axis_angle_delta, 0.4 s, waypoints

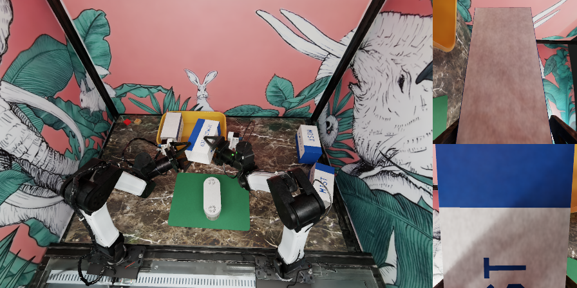R 405 3 194, 55 83 -8, 0 -9 -100, 79. L 365 72 192, 55 -83 10, -1 11 99, 94. Camera -106 -73 878, 60 5 -80, 8 -100 0

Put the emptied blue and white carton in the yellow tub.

right position: 0.0 0.0 0.0; rotation: 0.80 0.60 -0.09 0.1; gripper: 7.5
left position: 1.5 -1.6 -0.3; rotation: 0.26 0.80 0.55 1.4; gripper: 9.5
